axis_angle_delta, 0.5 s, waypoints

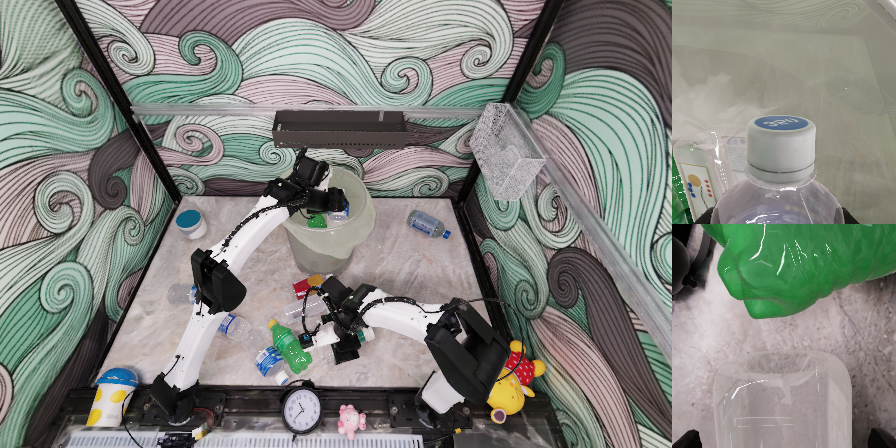R 147 -62 42, -12 31 -94, 94 34 -1, 85. L 504 -72 222, 50 -52 -69, -26 -85 46, 61. Camera -127 -71 879, 64 0 -76, 1 -100 0

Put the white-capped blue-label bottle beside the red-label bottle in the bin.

right position: 0.5 0.1 -1.1; rotation: -0.37 -0.58 -0.73 1.6; gripper: 7.8
left position: 0.5 0.0 -2.8; rotation: 0.60 0.61 0.52 3.2; gripper: 7.5
